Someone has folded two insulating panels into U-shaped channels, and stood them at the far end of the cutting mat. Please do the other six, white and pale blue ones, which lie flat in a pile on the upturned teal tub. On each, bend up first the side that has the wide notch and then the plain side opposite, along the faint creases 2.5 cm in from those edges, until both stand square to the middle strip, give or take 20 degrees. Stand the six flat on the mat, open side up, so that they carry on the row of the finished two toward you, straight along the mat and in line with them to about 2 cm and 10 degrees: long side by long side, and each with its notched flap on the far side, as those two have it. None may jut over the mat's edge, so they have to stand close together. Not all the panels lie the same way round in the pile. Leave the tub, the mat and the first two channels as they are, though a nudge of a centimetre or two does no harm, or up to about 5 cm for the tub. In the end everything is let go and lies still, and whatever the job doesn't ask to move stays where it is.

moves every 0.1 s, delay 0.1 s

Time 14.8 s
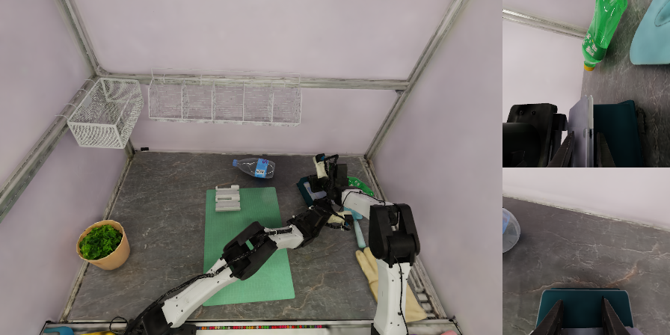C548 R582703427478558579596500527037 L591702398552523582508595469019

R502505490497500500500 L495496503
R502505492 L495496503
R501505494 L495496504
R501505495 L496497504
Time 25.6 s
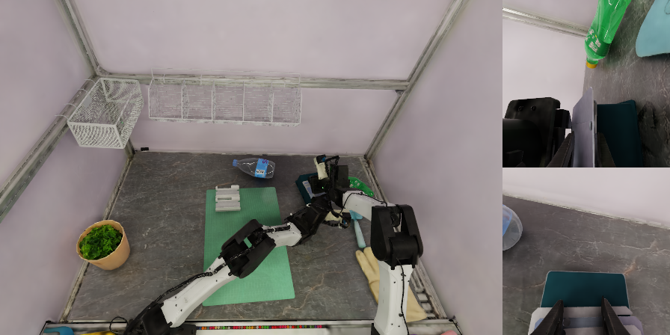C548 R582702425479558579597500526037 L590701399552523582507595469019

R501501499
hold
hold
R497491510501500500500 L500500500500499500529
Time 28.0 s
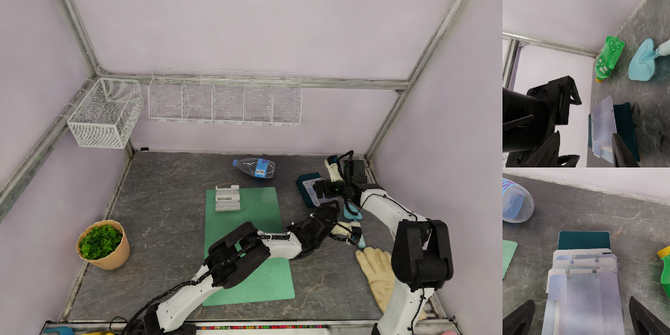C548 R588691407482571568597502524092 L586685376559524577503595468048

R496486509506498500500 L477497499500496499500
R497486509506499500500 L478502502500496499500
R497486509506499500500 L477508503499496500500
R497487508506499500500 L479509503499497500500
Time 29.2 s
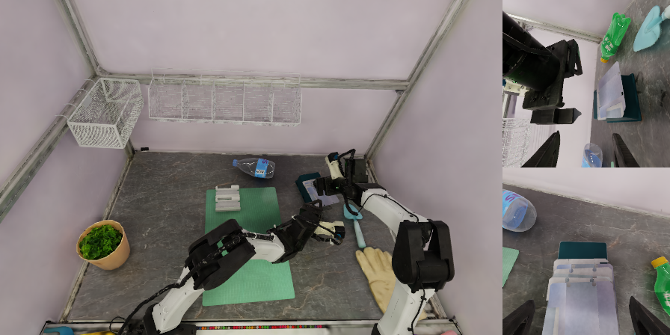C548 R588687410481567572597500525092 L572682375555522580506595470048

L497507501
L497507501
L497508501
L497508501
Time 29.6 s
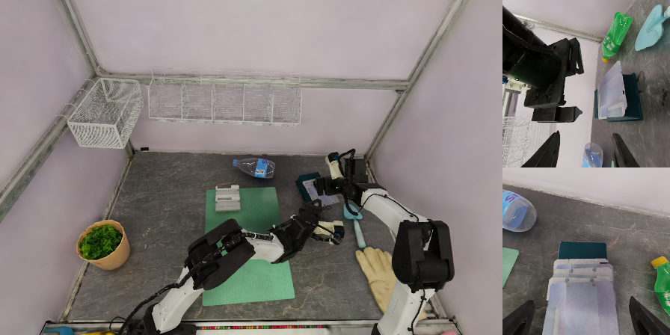C548 R588687410481567572597500525092 L572682376555521581507595470048

L497508501
L498507501
L499506500
L500505500
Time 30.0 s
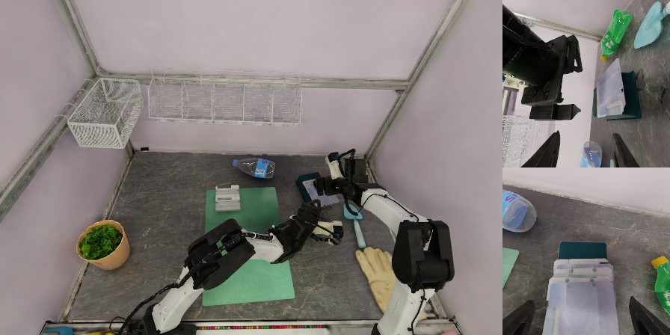C548 R588687410481567572597500525092 L571682376555522581507595470048

L500505500
L500504500
L500504500
L500504500
L500504500
L501504500
L500504500
L500504500
L500503500
L500503500
L501503500
L501503500
L501503500
L501503500
L501503500
R502501494499503507500 L501503500487495482500
R504500488499507515500 L501502500474491462500
R504500482499510521500 L500500500464487446500
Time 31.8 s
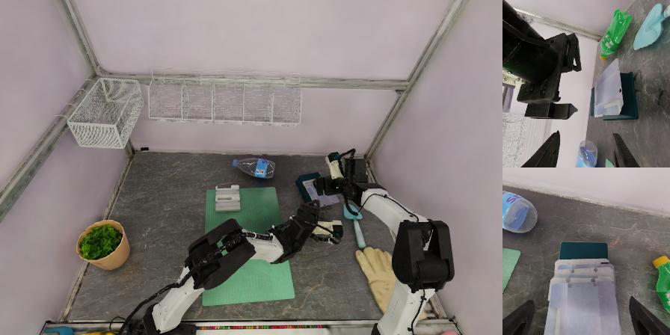C548 R587687409479566572597505523092 L571683376555523581520590461048

R507499479499512524500 L500499500459485438500
R507496482500513526500 L500499500456484434500
R505496483500513527500 L500499500455484432500
R504497483500513527500 L501499500454484431500
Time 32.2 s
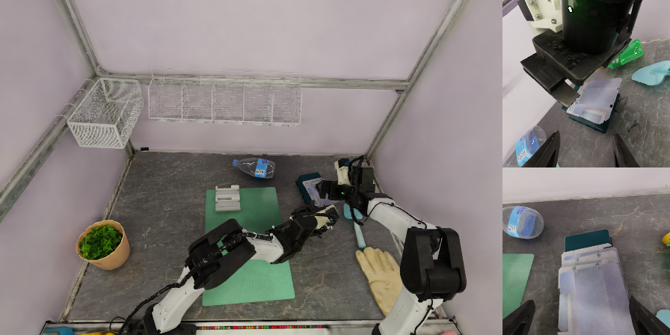C548 R589688402474562574595528510092 L570684376556523580569541440048

R504497482500513527500 L500499500454484431500
R504497483501513527500 L500499500454484431500
R505496483501513527500 L500499500454484431500
R505496484501513527500 L494493498461488451540
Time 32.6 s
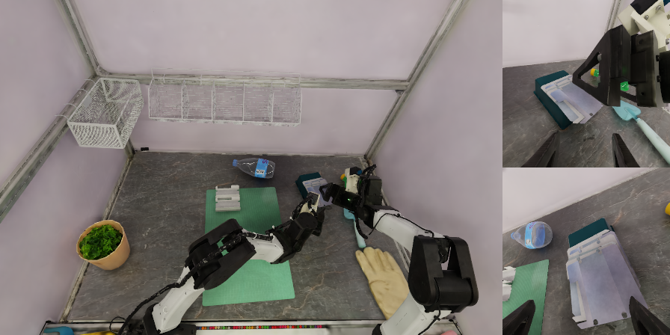C548 R591689396469556577586551497092 L570685376557522579580463453048

R506497484501513528500 L489488497469494471540
R506497484502513528500 L482483495475500488526
R506498483502513527500 L479473493478503495506
R505498484502513527500 L478470490480504498500
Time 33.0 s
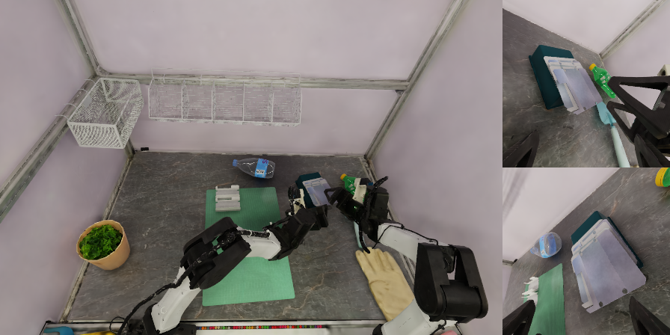C548 R592691389466549581568572485092 L566684377558531576570434473092

R505497485502513527500 L478477487479506501500
R506500486502513527500 L477485485478506502500
R507502487502513526500 L477488485477506503500
R505506492502513526500 L476484485477504502500
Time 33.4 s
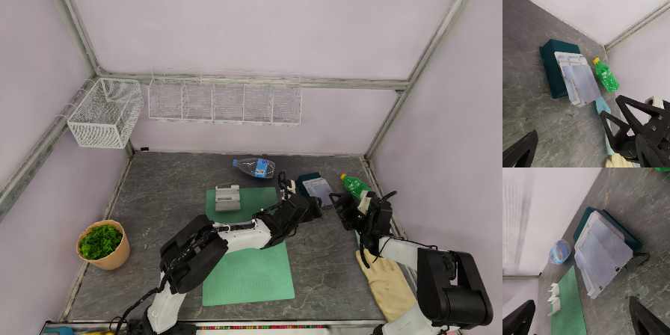C548 R593693384466541585545586476092 L558680376559546566570430486092

R504509497503513526500 L477480485477504500500
R503508500503510519500 L483481486484503500500
R502513502501510518500 L484483485485503500500
R502510503501510516500 L485485485485502500500
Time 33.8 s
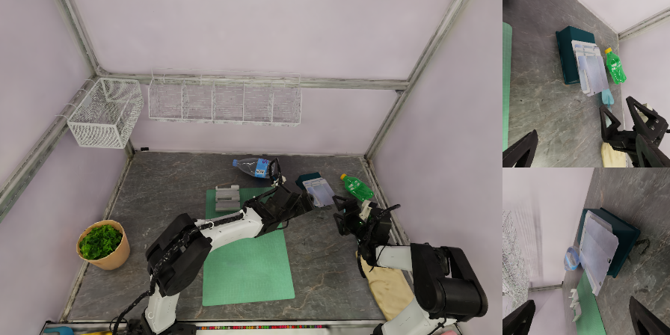C548 R592695384466532589522594475092 L552677374559557557570428499092

R502512504500510515500 L484483486486502500500
R502513501499508511500 L487480490490501499500
R500511501499505506500 L489479490492501499500
R500509502500504503500 L490480489493502499500
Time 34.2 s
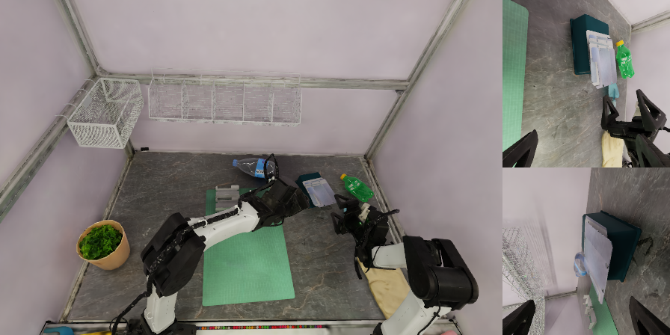C548 R592695386468527591508596474092 L548678373558564550570429510092

R499510503 L489480490492501499500
R498511504 L488478491492501499500
R498508506 L488477491493501498500
R499506507 L489478490494501498500
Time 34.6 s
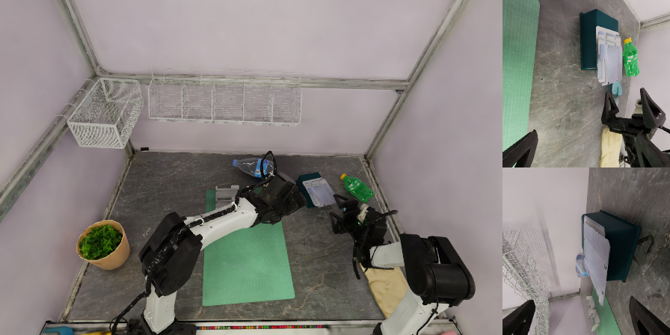C548 R591696387469527591505596474092 L546677372558569545570430517092

R500506505 L492480490496502499500
R501508503 L495480491
R501509501 L497480493
R501509501 L498480494
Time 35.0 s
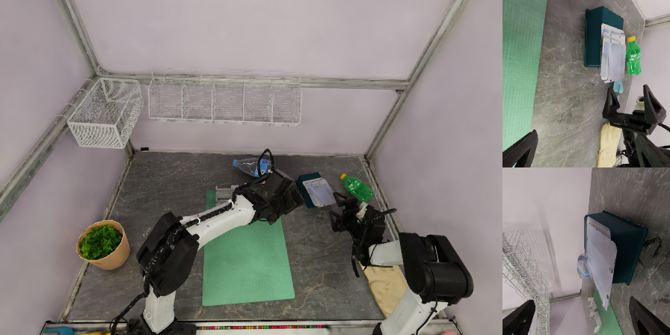C548 R591696388469526591505597474092 L545677371558570542570431520092

R501509501 L497481494
R501509500 L498480495
R501508500 L498482496
R501503500 L499487497
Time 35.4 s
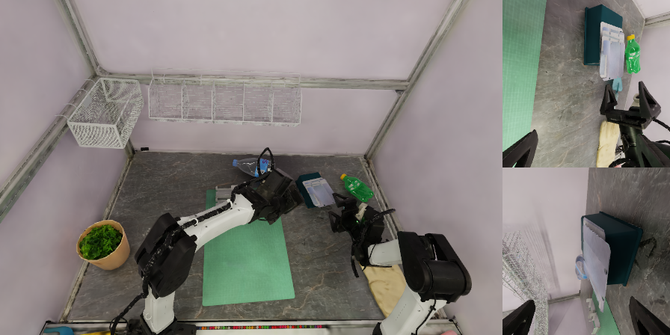C548 R591698388470527591505596473092 L544673371559570541569430519092

L499495498
L499503499
L500504499
R500502498 L500503500
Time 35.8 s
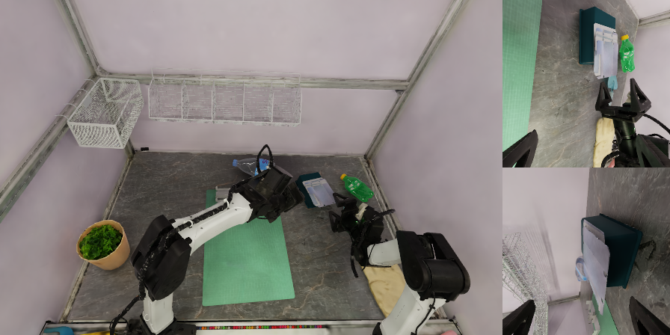C548 R592697388471526592506596474092 L544671370559569541569430518092

R500503498 L500503501
R500503498 L500503501
R500503498 L500503501
R500503498 L500503500
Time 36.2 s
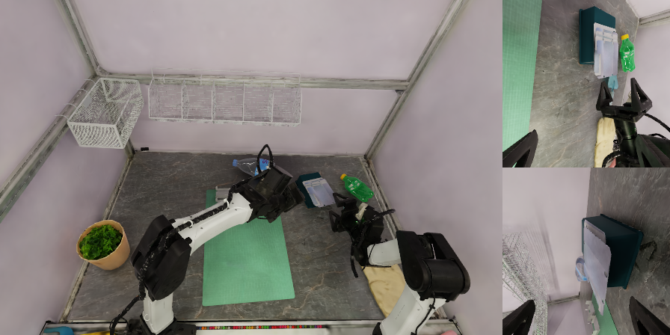C548 R592697388471526592506596475092 L544671370559569541569430518092

R500503498 L500503501
R500502499 L500503500
L500503500
L500503500
L500503500
L500503500
L500502500
L500502500
L500502500
R498503505 L500503500
R497504509499501500500 L500502500
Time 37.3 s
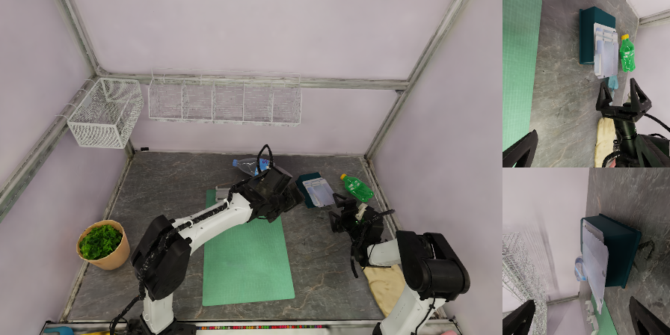C548 R592698388471527592506596474092 L544672370559569541569430518092

R497503510
R495497513
R496495514502502500500
R497498514
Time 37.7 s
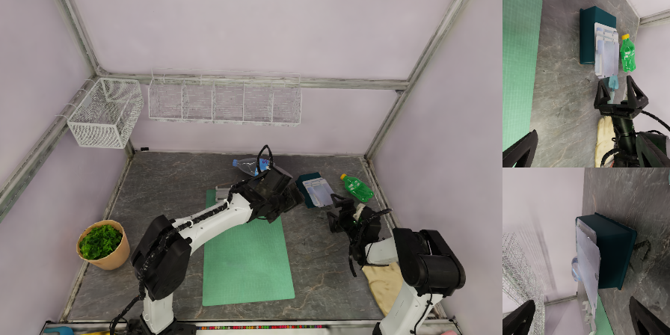C548 R591700390471528591507596473092 L544672370559569541569430518092

R498498512
R499492510
R500485508
R499485507
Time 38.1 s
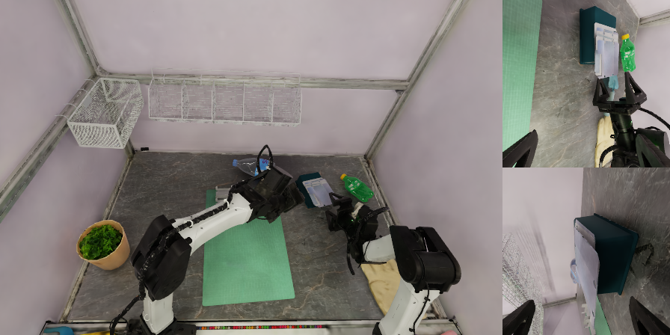C548 R590701392471529591507596472092 L544672370559569541569430518092

R499486506
R499485506
R499484506503502501500
R499483507503502501500
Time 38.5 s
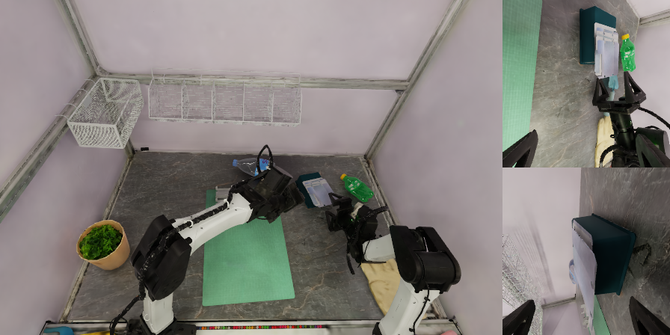C548 R590702391472530591507595471092 L544672370559569541569430518092

R499483506503501501500
R500484506503501501500
R501489503
R500496501
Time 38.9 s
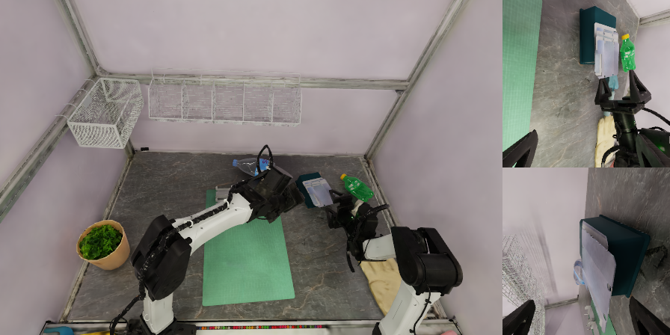C548 R590697393472527592506596474092 L544672370559569541569430518092

hold
hold
hold
hold
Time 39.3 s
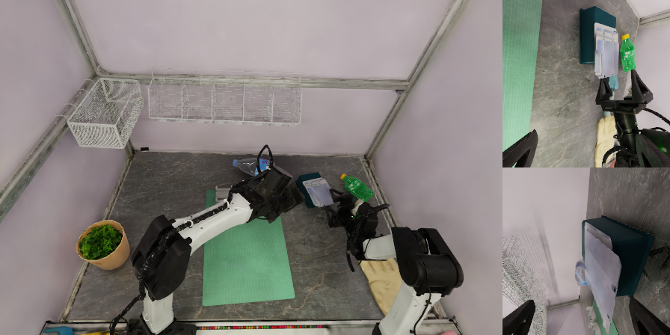C548 R590698393473527592506596473092 L544672370559569541569430518092

hold
R500500500500500500460
R500500500500500500460
R500500500500500500460
R500500500500500500460
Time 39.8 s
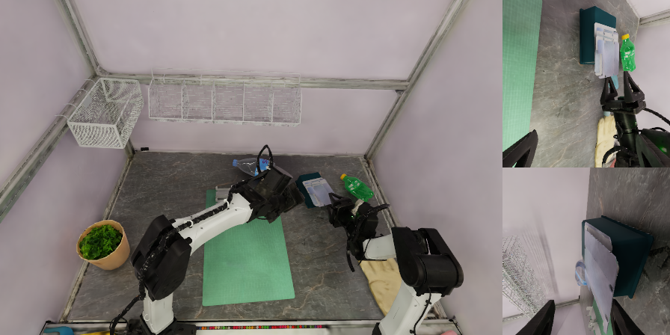C548 R590698393473527592506596473044 L544672370559569541569430518092

R501500498500500500460
R501500497500500500476
R501500495500500500494
R502501493
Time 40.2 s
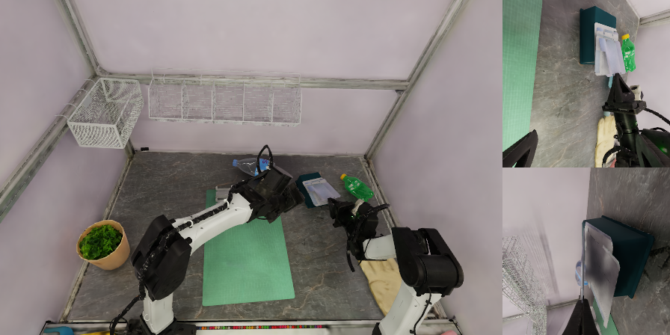C548 R590697393473527592506596474001 L544672370559569541569430518092

R502502493
R502504494
R502504495
R502504496
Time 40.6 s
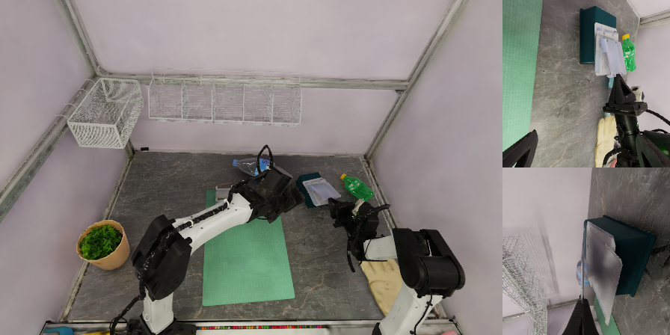C548 R590697393473527592506596474001 L544672370559569541569430518092

R502504496
R502504496
R502503496
R501501498
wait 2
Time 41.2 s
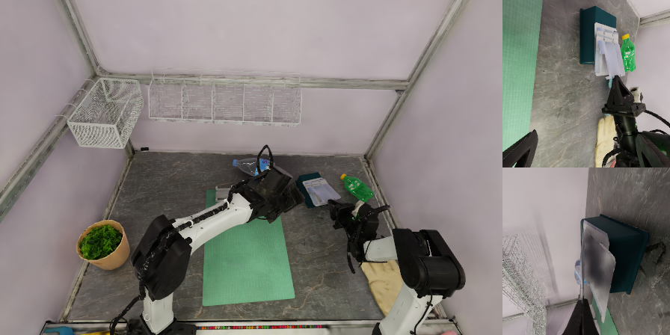C548 R590698392473528592506596473001 L544672370559569541569430518092

hold
R499493501503500501500 L492499498493498500500
R499487502506500502500 L484498496485496500500
R492476496508497498500 L478498495481494500500
R485466489510494493500 L478496494480494500500
R480461484510492490500 L480499489480495501500
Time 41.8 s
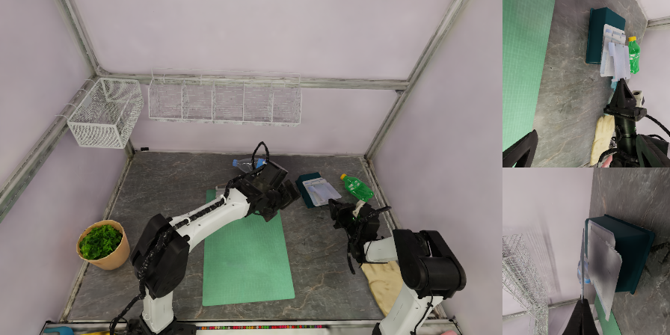C548 R590693390472523593507597478001 L539671371558573536567433530092

R472469478509490487500 L481501486479495502500
R467487473506490486500 L481503486479495502500
R465502469503490485500 L479503486479494502500
R476508479501493488500 L484503488483496502500
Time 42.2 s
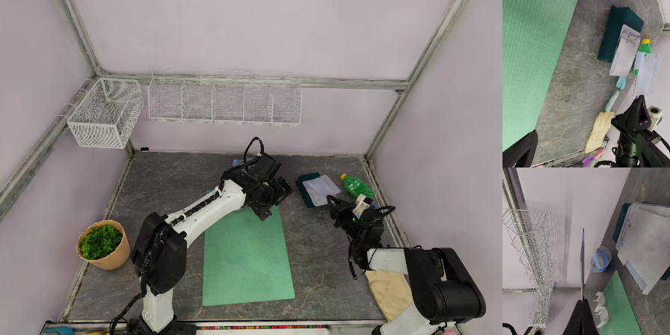C548 R580682383464516592520598491001 L534670370555579526565439545092

R479505480503495488500 L490502489488498502500
R478504478504495488500 L495501490492499501500
R470504471505493486500 L497501491495500501500
R478500481505495489500 L497499493496500501500
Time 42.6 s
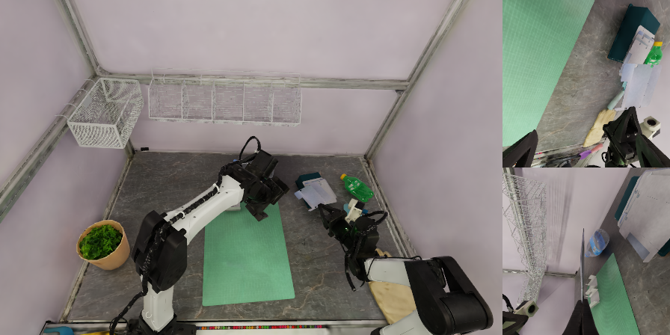C548 R571683374457517589530595496001 L532671369554581522565443551092

R480500482506496489500 L498499493497500501500
R479504480507497488500 L498499495
R473505474507495487500 L499498497
R480501482507497489500 L500497498
